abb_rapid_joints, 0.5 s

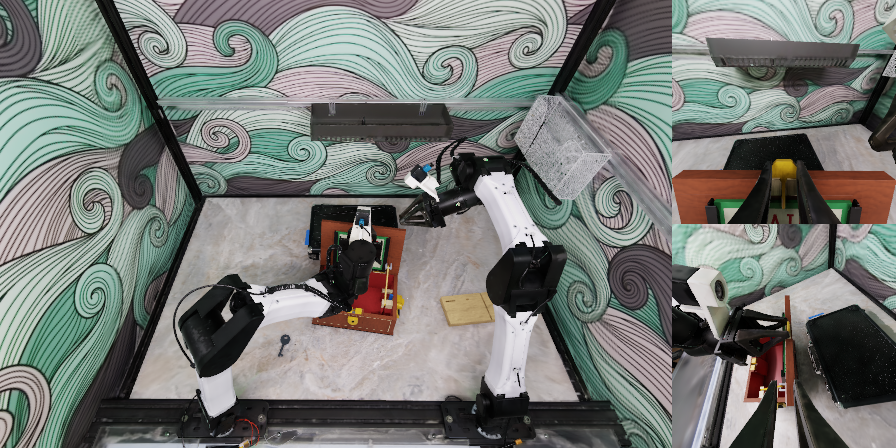R joints 4 123 126 -92 -62 -64, 394 -126 273, -4 88 -48, 93 -15 -35, 19. L joints -53 104 63 35 -44 -5, 395 -25 248, 99 -15 -7, -15 -99 0, 25. Camera -139 40 871, 65 1 -76, 0 -100 0
T_ROB_R: MoveAbsJ [4.4,122.6,126.1,-91.7,-61.6,-63.7], vmax, fine, tool0;
T_ROB_R: g_MoveTo 18.6;
T_ROB_L: MoveAbsJ [-52.9,103.9,62.6,34.8,-43.8,-4.8], vmax, fine, tool0;
T_ROB_L: g_MoveTo 25.0;

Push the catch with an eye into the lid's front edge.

T_ROB_R: g_MoveTo 19.4;
T_ROB_L: MoveAbsJ [-52.9,104.1,62.6,35.3,-44.0,-4.6], vmax, fine, tool0;
T_ROB_L: g_MoveTo 37.2;
